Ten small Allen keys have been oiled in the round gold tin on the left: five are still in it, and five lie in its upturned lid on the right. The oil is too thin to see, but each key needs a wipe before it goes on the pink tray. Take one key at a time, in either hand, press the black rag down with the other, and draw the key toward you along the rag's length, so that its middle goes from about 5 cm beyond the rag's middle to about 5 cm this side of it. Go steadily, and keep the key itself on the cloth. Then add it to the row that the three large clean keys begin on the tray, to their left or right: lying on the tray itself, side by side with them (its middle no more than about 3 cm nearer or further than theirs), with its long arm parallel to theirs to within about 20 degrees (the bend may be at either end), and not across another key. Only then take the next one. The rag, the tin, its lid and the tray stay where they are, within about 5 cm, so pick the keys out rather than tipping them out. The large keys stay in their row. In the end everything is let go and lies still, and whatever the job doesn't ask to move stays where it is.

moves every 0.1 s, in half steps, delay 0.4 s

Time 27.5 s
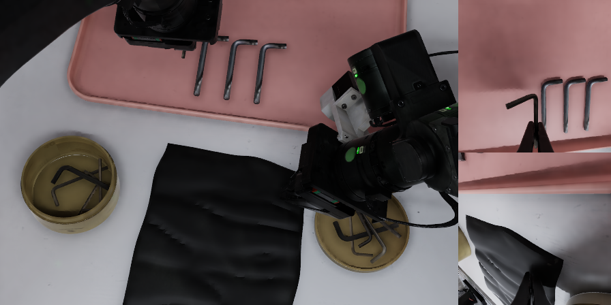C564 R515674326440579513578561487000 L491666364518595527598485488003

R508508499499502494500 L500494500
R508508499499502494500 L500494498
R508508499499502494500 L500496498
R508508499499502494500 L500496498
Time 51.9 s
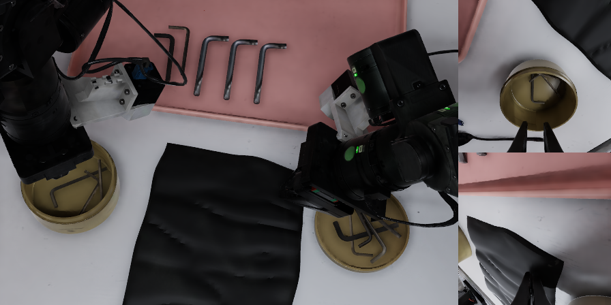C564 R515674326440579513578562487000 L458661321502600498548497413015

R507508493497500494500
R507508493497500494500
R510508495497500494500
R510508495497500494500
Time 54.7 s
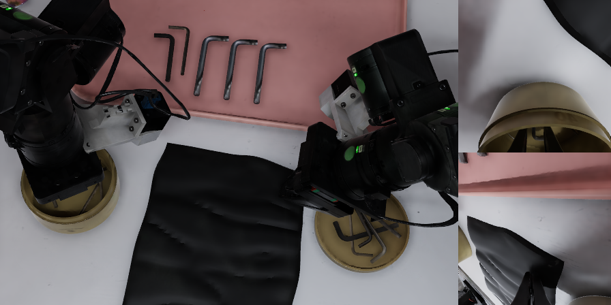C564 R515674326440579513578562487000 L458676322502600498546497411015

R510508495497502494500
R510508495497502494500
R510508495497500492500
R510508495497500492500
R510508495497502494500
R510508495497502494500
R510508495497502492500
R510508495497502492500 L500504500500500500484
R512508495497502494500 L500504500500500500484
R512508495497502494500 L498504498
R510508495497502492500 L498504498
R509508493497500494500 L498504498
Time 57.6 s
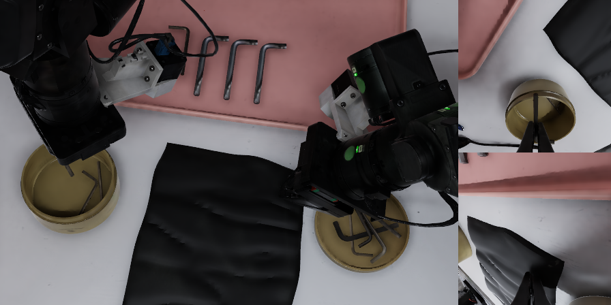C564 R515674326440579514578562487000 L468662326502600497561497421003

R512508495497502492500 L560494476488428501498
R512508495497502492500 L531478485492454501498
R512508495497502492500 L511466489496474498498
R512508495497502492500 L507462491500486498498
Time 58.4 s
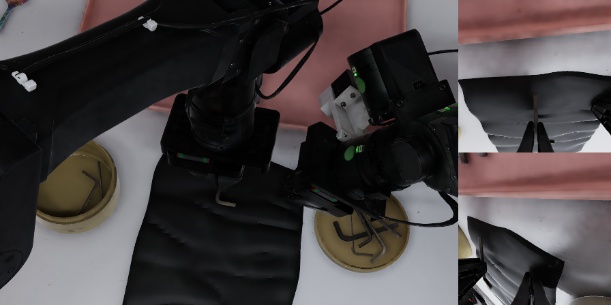C564 R515674326440579514578562487000 L501671321504599486598493483003

R512508495497502492500 L500478498
R512508495497502492500 L502480502
R512508495497502492500 L504482504
R512508495497502492500 L504486504
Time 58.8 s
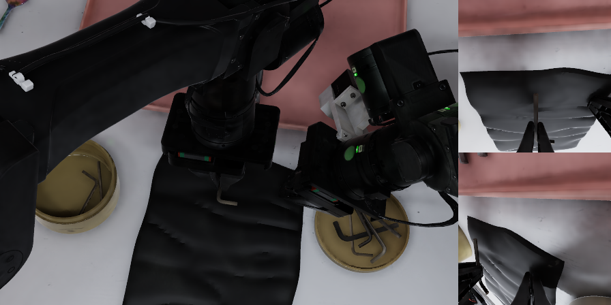C564 R515674326440579514578562487000 L501669320504599485599494487003

R512508495497502492500 L502494502
R512508495497502492500
R512508495497502492500
R512508495497502492500 L500504500
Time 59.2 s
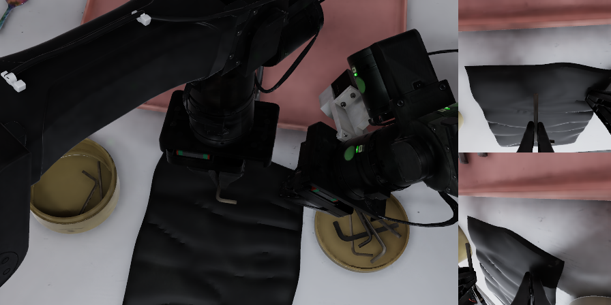C564 R515674326440579514578562487000 L501667320505599485599493487003

R512508495497502492500 L500504500
R512508495497502492500 L500504500
R512508495497502492500
R512508495497502492500
R512508495497502492500
R512508495497502492500
R512508495497502492500
R512508495497502492500 L500510500
R512508495497502492500 L500518500
R512508495497502492500 L500534500
R512508495497502492500 L498546498
R512508495497502492500 L500550500
R512508495497502492500 L500552502
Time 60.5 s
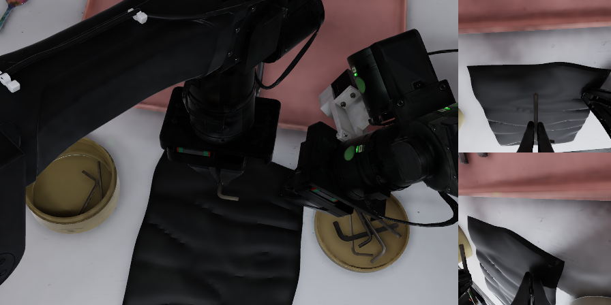C564 R515674326440579514578562487000 L501667321506599486599492487003

R512508495497502492500 L502542498
R512508495497502492500 L499534490
R512508495497502492500 L496526476
R512508495497502492500 L494518460
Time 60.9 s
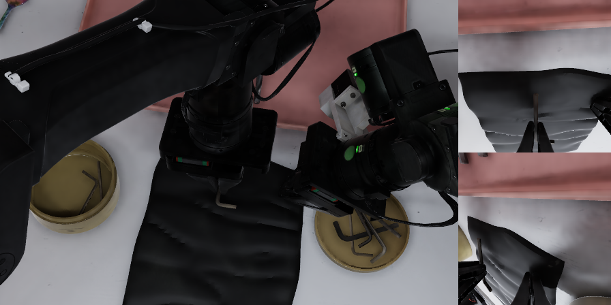C564 R515674326440579514578562487000 L501671320506599486599492487003

R512508495497502494500 L491516447
R510508495497502494500 L488516435494500505498
R510508495497502494500 L485518433493500507498
R509508493497500494500 L483518431493498507498
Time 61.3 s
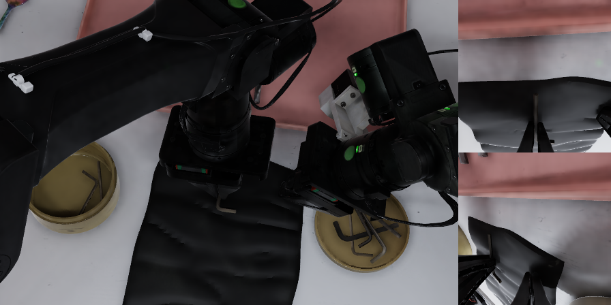C564 R515674327440579514578562487000 L501674320508599488599491487003

R510508495497502494500 L484518433491498507498
R509508493497502494500 L481518431491498507498
R509508493497500494500 L481518431491496509498
R510508495497500494500 L479518430491496507498
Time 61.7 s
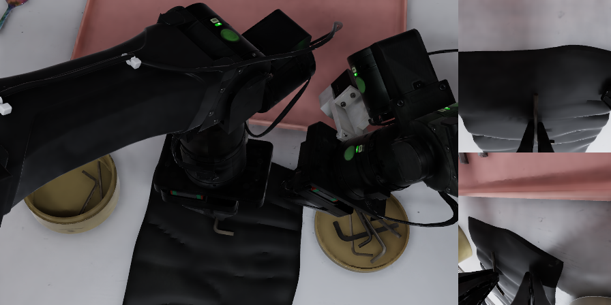C564 R515674327440579514578562487000 L500674313509599490598490485003

R508506495497500494500 L479518428489496509498
R508506495 L477518430491496509498
R508506495 L479518430491496509498
R508506495 L477518430491496509498
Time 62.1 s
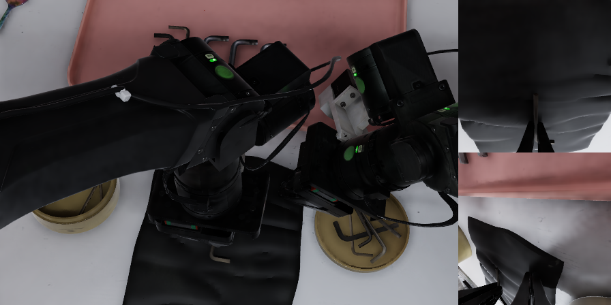C564 R515674327440579514578562487000 L499674306509599491598489484003

R508506495 L478514440489496509498
R508506495 L479512452489496509498
R508506495 L481484468491496507498
R508506495 L481456474491496507498
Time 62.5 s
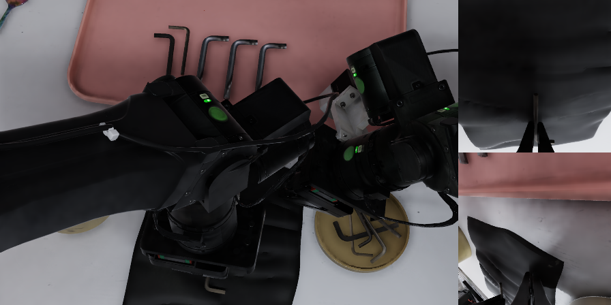C564 R515674327440579514578562487000 L498674298509599491598489484003

R506506495 L474438497495496507498
R508506495 L472428523
R508506495 L463446572506496499498
R508506495 L448472611510494501498
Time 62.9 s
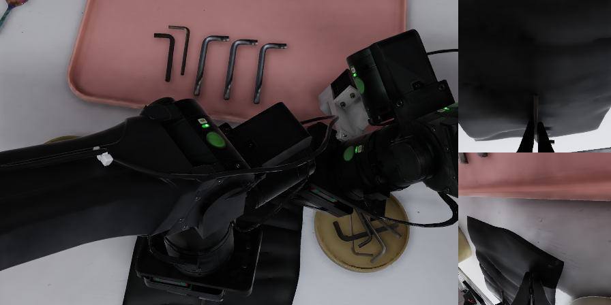C564 R515674327440579514578562487000 L497673293508599489598490485003

R505506493 L440492650516496500498
R506506495 L446502674522498500498
R508506495 L452514688524502502498
R508506495 L452520693524504504498
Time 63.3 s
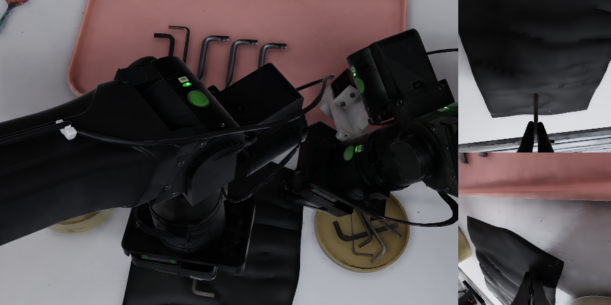C564 R515674327440579514578561487000 L494664298510599490599489487003

R508506495 L456520689524504504498
R508506495 L459518683524504502498
R508506495 L464518648518504502498
R506506495 L467520620514504503498
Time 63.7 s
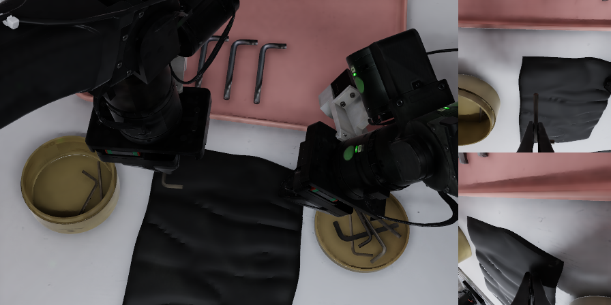C564 R515674327440579514578561487000 L486661326513599501599487492003

R505506493 L475526573507504505498
R508506495 L480532540503504506498
R508506495 L482540520499504506498
R508506495 L483544516497502506498
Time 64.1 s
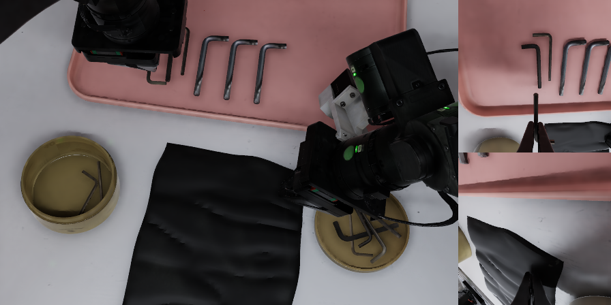C564 R515674327440579514578561487000 L481661355516598515599486492003

R506506495 L481548516497500506498
R508506495 L481548516
R508506495 L485540515
R508506495 L489534515
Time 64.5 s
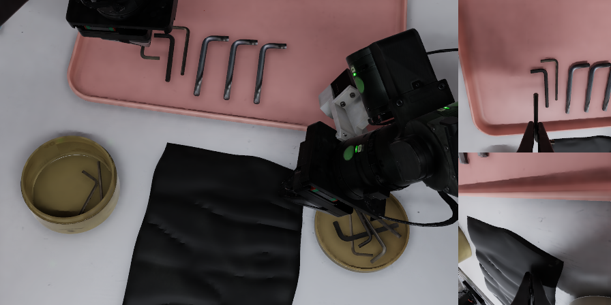C564 R515674327440579514578561487000 L479662361516597518598486489003

R505506493 L489534513
R505506493 L489534511
R508506495 L489534511
R508506495 L489534511
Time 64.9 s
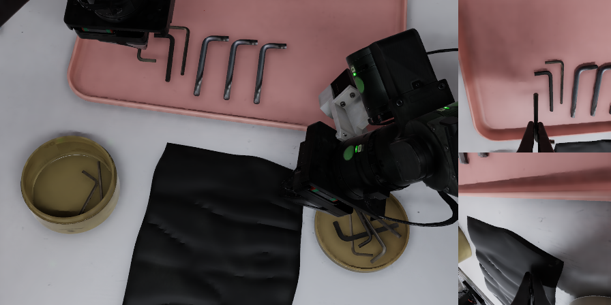C564 R515674327440579514578561487000 L478664361515597517599487489003

R508506495 L489530509
R508506495 L493518507
R508506495 L496504504
R508506495
R505506493
